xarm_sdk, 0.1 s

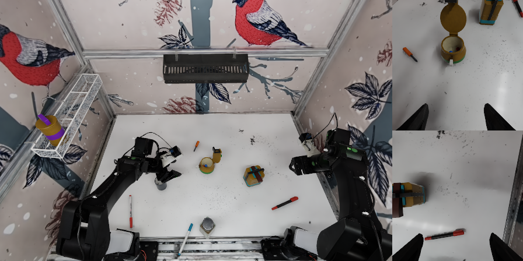R 266 -375 189, 40 8 -91, 17 -99 -1, 80. L 291 138 139, 27 -69 -67, -93 -35 -2, 67. Camera -119 49 883, 64 0 -77, -1 -100 -1
right.set_servo_cartesian([265.6, -375.3, 189.3, -179.4, -24.1, 9.4])
right.set_gripper_position(749)
left.set_servo_cartesian([291.5, 137.9, 139.2, -178.7, -48.2, -70.2])
left.set_gripper_position(628)

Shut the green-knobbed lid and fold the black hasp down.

right.set_servo_cartesian([265.4, -375.3, 189.2, -179.4, -24.1, 9.4])
right.set_gripper_position(753)
left.set_servo_cartesian([313.3, 94.2, 153.1, -182.6, -35.3, -67.1])
left.set_gripper_position(487)
